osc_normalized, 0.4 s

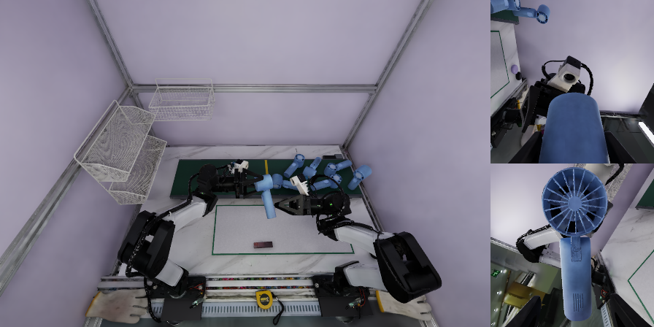R 214 -70 254, 1 100 8, 41 7 -91, 66. L 282 3 288, 0 -100 4, 8 4 100, 52. Camera -118 64 894, 63 -1 -78, -1 -100 1

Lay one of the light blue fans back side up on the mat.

[-0.007, 0.261, 0.010, 0.000, 0.009, 0.015, -0.42, -0.003, 0.001, 0.011, -0.002, -0.004, 0.006, 0.15]
